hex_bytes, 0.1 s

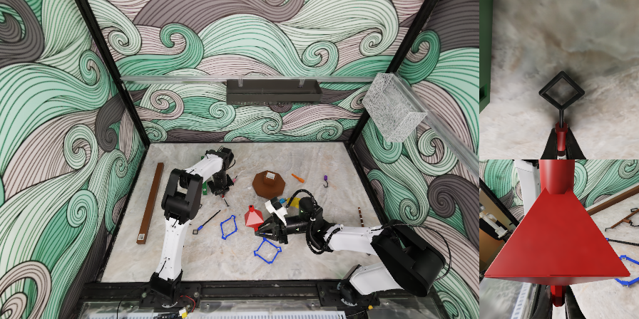R 67 721 299, -98 13 -14, -6 48 87, 12. L -77 863 533, 2 100 -4, 88 0 47, 10. Camera 876, 0 76 65, 100 -1 0

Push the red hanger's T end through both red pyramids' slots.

800800800800800800FFF7FD7F57DE80B7E9802FFF
